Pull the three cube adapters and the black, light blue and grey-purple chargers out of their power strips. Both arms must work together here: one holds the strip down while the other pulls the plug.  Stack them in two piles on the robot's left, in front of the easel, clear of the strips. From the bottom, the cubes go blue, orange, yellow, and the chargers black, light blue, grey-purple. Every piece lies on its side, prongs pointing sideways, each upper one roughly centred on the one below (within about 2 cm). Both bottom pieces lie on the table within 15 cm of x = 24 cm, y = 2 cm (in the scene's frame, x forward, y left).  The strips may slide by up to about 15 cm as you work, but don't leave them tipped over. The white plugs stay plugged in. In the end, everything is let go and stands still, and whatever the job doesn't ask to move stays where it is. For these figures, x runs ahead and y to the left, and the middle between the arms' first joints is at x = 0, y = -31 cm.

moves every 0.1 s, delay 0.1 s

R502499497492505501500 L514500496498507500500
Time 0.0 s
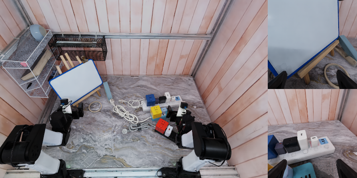C550 R570692370504521598600506494087 L410689372502520598600498499088

R505498495484509502500 L528499491496514500500
R510490496476522506487 L551494485495524500500
R514492497470532509487 L569490480494533500500
R509511494461535515483 L581490483494537501500
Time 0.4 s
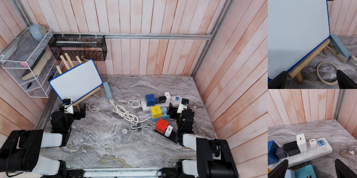C550 R570684371512528595598509485078 L418686370515522596599497485088

R508529487454536518489 L584491488494539502500
R503536481453534522483 L587492500494539504500
R499534479454532524489 L588492507495539505500
R496528476457530527484 L589501513493538507500
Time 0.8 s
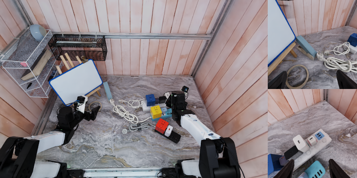C550 R568683377526566570585519450055 L448681369554526580583498445088

R493521476459530529489 L588509514492538509500
R489517476462528533483 L586513514491538510500
R486513477464528535488 L585513513492538511500
R486509482469527538483 L583514511492538511500
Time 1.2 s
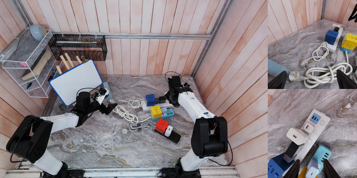C550 R565686378516591539562522425033 L476682377577536553557499418088

R483505488474526540488 L582515508492538511500
R481501495480525543482 L576519507493532510500
R480498500485525544488 L572522508494527509500
R481501507491523544488 L565527507496519507500
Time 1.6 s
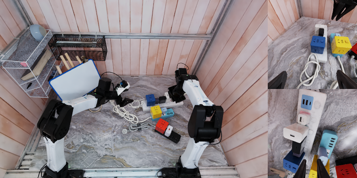C550 R563686381486596523530526408011 L503683385586544526528502404088

R482505514497521543494 L561528509497513504500
R490520508497514527494 L548527505498508502500
R497534500496507512500 L539522504499505500500
R499529496496502504500 L522513502
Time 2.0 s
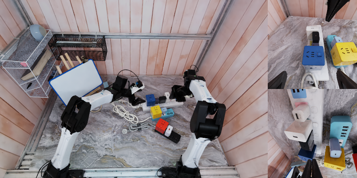C550 R563690383463589526504529404000 L521691388587546515516502401088

R500518498497500502500 L511505503
R499506500 L504500503
R498504500 L502499504
R498504498 L502500503
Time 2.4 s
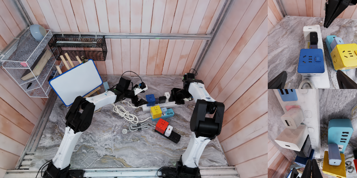C550 R562694383462589525504529404000 L523693388587546514515502401088

R498504497 L502501503
R498504497 L502502503
R499503497 L501504501
R499501498 L500505500
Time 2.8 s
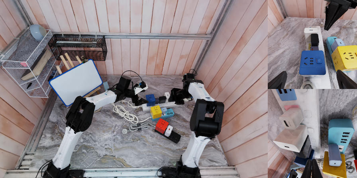C550 R562695383462589524504528404000 L524692389588546515516502401088

R500500498 L500503500
hold
hold
hold
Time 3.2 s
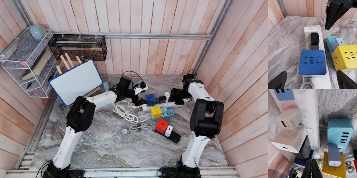C550 R562695383461589523504527404000 L524693389588546515516502401088

R500498501
hold
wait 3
R500503503 L506508502
R500507504502501499500 L512515504501499500500
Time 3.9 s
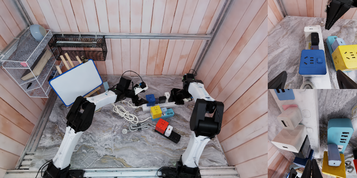C550 R562695383461589523504527404000 L524693389588546515516502401088

R498515508 L519524504
R496522510502501499500 L523528502
R493531511 L523521501501500499500
R490536512500502500500 L520512502
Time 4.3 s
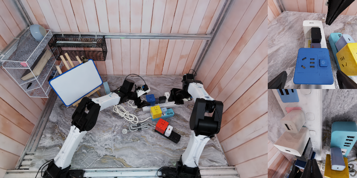C550 R562699385461589525504529404000 L530704389586548514516500401088

R489532509 L513500503502500498500
R492526506499502500500 L508492504503500497500
R496520503 L504491503503500498500
R498518502 L503493502
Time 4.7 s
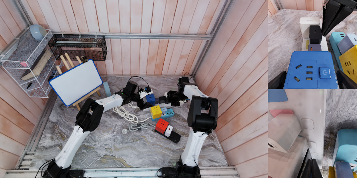C550 R559706387461589524504528404000 L532705390587548514516500401088

R499518497498502498500 L502494501
R499519492496502498500 L502495501
R500520490494502497500 L502496501
R502520490494502497500 L502496500
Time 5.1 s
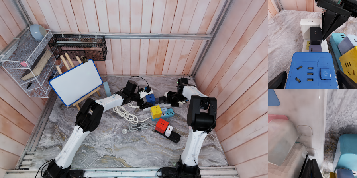C550 R559709387461589524504528404000 L533705390587548514516500401088

R503524488493502496500 L502497500
R504527485492502496500 L501497500
R509543474486502492500 L501497500501501499460
R513559463480503489500 L501496500501501499460
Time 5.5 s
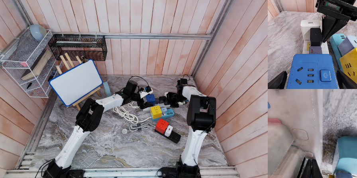C550 R559710387461589523504526404000 L533704390587547515516501401070

R517574451474503486500 L501496500501501499471
R522588438468503483500 L500495501501500499481
R526600426463502479500 L504478503505501495481
R531606416460502476500 L507461505509502492481
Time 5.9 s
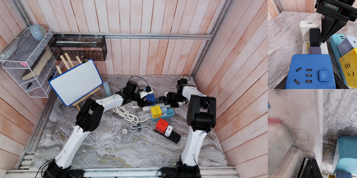C550 R559710387461589523504527404000 L533704390587547514516501401059

R535616402454501473500 L511440506514504487490
R539626388449500469500 L514419507518505483490
R539626388449500469500 L516398508525504479490
R539625389449500470500 L518377509532503475490
R539625389450500470500 L518367507530505472490
R539625388450500470500 L518357505528507469490
R539625388450500470500 L518346503536511469490
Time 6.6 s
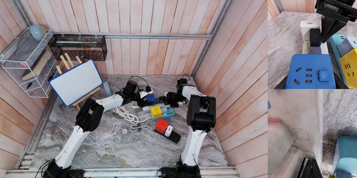C550 R559710387462590523504526404000 L533704390587546514516501401059

R539625388450500470500 L519334502544514468490
R539625388450500470500 L518325499541516465490
R539625389450500470500 L518316496538518463490
R539625389450500470500 L515316497533513468490
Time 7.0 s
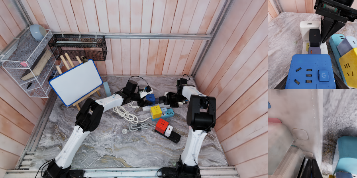C550 R559710387462590523504526404000 L533702390588545513514501401060

R539625388450500471500 L512320497530507474490
R500500500500500500500 L500500500500500500490
R500500500500500500500 L500500500500500500490
R501502499 L498542505493499505490
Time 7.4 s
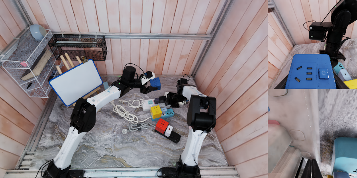C550 R560710386464591522504525403000 L538667392596523516511521403059

R502504497 L497536503493499505490
R501504496 L496511502497499502490
R501504497 L496497501
R501503498 L496496501
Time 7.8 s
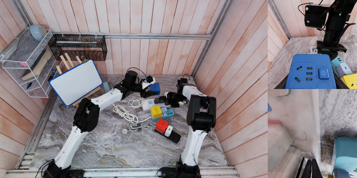C550 R560710386464591521504524403000 L538677393595529515511515402059

R501503498 L496496501
R501503499 L496496501
R501502499 L496496501
R501502499 L497494502
R501502499 L497493502
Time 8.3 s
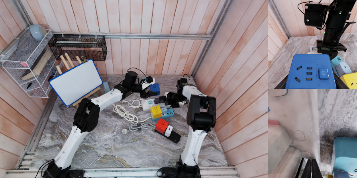C550 R560710386464591521504524403000 L538678393594529515511514402059

R501502499 L498492501
R501502499 L499492500
R500502499 L500493499
R500502499 L500493499
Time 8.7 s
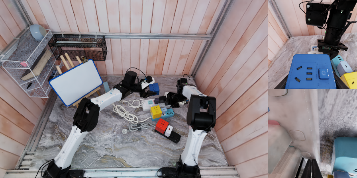C550 R560710386464591521504524403000 L537678393594529515511514402059

R500502499 L500493499
R501502499 L500494499
R501502499 L501496499
R501502499
R500502499
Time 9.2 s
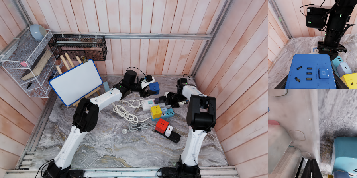C550 R560710386464591521504524403000 L537676393595528515511515402059

R500502499
R500502499
R501502499 L489506492499502505490
R501502499 L478509485498503510490
L454514471495504518490
L436513462495506524490
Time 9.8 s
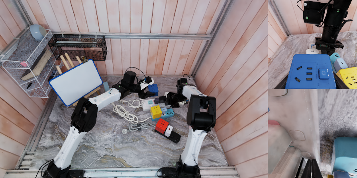C550 R560710386464591521504524403000 L532679389592537513509512401059

R500489494497500500500 L422511455495507528490
R499476489495500500500 L417511452495508529490
R499452484493501501500 L415518448494508531490
R497428483494501502500 L414525446492508533490
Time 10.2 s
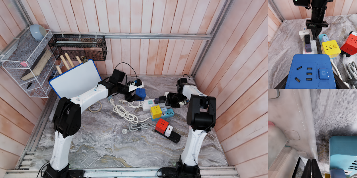C550 R560709383465592515504517402000 L507675377581558509503512401059

R501426470498512502500 L413529444491509534490
R505432452500522502500 L411527444491509535490
R507450426497529503500 L410525444491509535490
R509466417495532504500 L410521445492510535490
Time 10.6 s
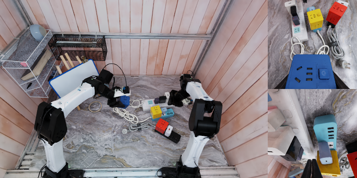C550 R561693371467593515490512401000 L482678364560580504496508400059

R509480410493533506500 L408523450493510538490
R507487407491532507500 L406525455494510541490
R505493415493529507500 L404531467496509545490
R504499425496525507500 L403535477498508549490
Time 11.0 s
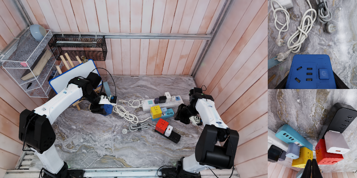C550 R565691344469594515462502408000 L459680355534594503489508401059

R502511458502516505500 L408538492502507551490
R502519487507507502500 L414539502504506552490
R498512503507502502500 L423541510506506549490
R496502505506500502500 L429541516508505545490
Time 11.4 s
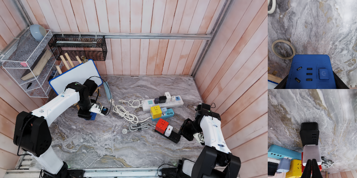C550 R568698327470594515446496416000 L432692354485598510481507402059

R496494506506500502500 L448542506501504530490
R495493504505500502500 L464544495494502517490
R495493504505500502500 L479533492491501509490
R495493504505500502500 L488523492491502506490
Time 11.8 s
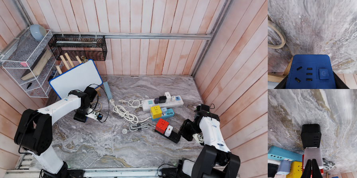C550 R568698328470594515446497416000 L421703356466593514479507403059

R496493504505500502500 L492514493492502506490
R496493504505500502500 L492513491492502506490
R496493504505500502500 L491513489491501506490
R496494503504500502500 L491513488491501506490
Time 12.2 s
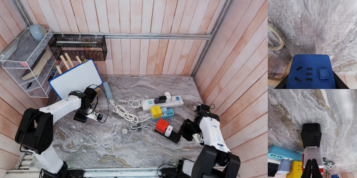C550 R567698328470594517446498416000 L421703357466593515478508403059

R498496502503500501500 L492511488491501505490
R499498501 L494506490493501504490
L496503492496501503490
L497501495
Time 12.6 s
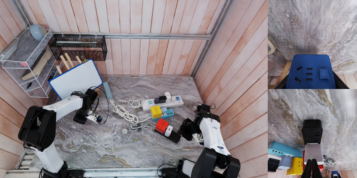C550 R567696329468593520446499416000 L419706355462592510477501403059

L499500497
L500500498
hold
hold
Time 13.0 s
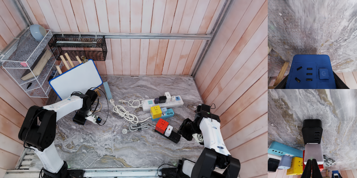C550 R567696329468593520446499416000 L419706354461592509477500403059

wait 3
L502506504502500498490
L503513508504499497490
L503516507503499498490
L503517507503499498490
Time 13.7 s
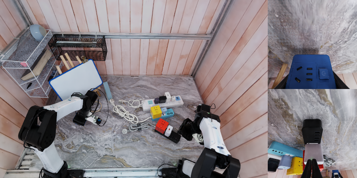C550 R567696329468593520446500416000 L419708353462592509477500403059

L502517506
L502515504501500498490
L502510504
L501507503500499499490
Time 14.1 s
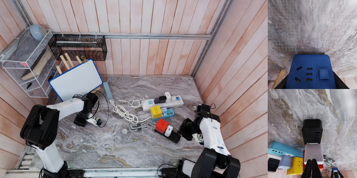C550 R567696329468593520446500416000 L419712353462592510477500403059

L501505503
L501504502
L501503503
L501502503
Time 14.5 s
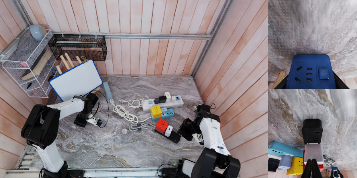C550 R567696329468593520446500416000 L419713353462592509477500403059

L501502503500500499522
L501502503500500499522
L504491497499499499517
L508480492497498499500
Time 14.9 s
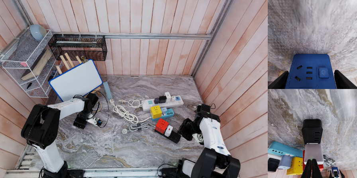C550 R567696329468593520446500416000 L419713353461592509477500403080

L522465486494498493500
L536453481492497487500
L560445476491497473500
L577442472489496462500
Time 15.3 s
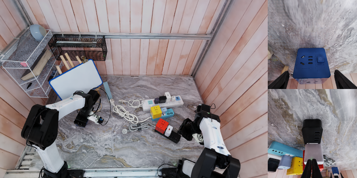C550 R567696329468593520446500416000 L427702352469595505478497403080

L587448472490489456500
L594455474491482455500
L599465478494474456500
L603469483497468456500
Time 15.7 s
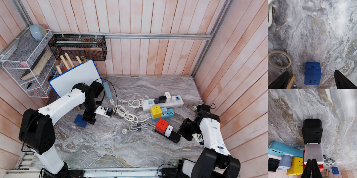C550 R567696329468593520446500416000 L452690348508600498489499401080

L603470488502465457500
L602471491505462457500
L598472491508460458500
L597471495511458458500
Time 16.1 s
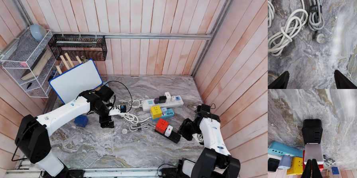C550 R567696329468593520446500416000 L479688340538592508520500402080

L594466499514455457500
L592461506518452457500
L591456505519451455500
L589454504520452454500
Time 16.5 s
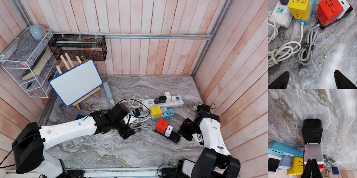C550 R567696329468593520446500416000 L507685332555575536553502415080

L582470508520456461500
L573482513521460468500
L566488524518470475500
L561491530515481480500
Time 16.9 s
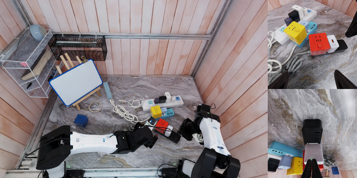C550 R567696329468593520446500416000 L532690329553555565577502436080

L544493531509489485500
L533497528505494489500
L518492519503497492500
L512487513503498492500
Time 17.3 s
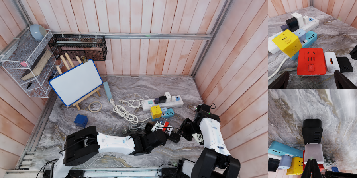C550 R567696329468593520446500416000 L542695337550549572581501442080

L509484506503499492500
L510483503503500492500
L509484502503500493500
L509485502503500493500
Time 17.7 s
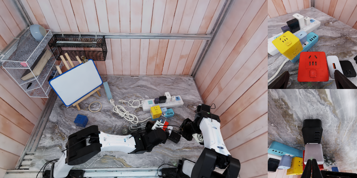C550 R567696329468593520446500416000 L543694338551547572582500442080

L508487502502500495500
L506490502502500496500
L503494501
hold
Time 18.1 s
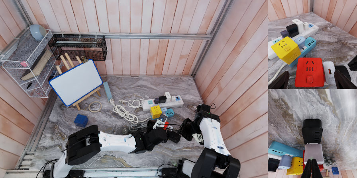C550 R567696329468593520446500416000 L545690338554543573582496442080

L499503500
L499503499
L499504499
L499504499
L499504500
L499503499
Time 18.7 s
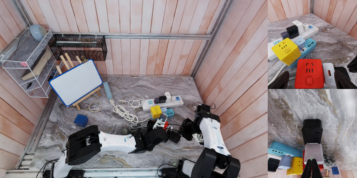C550 R567696329468593520446500416000 L545690339553542573582496443080

L499502499
L499501499
L498502500
R500504502 L501507504
R500507504502500500500 L504512508500502499500
R498515508503501500500 L506517511
R496520511504502499500 L507517514
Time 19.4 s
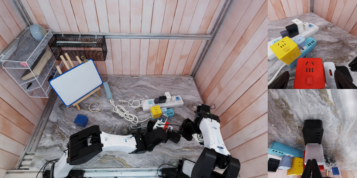C550 R567698329469593520446500416000 L545693339553543573582497442080

R491524515504502499500 L507513513500501499500
R488525518504502500500 L509507510
R490523515503502500500 L508502506
R492520510502501500500 L505502503
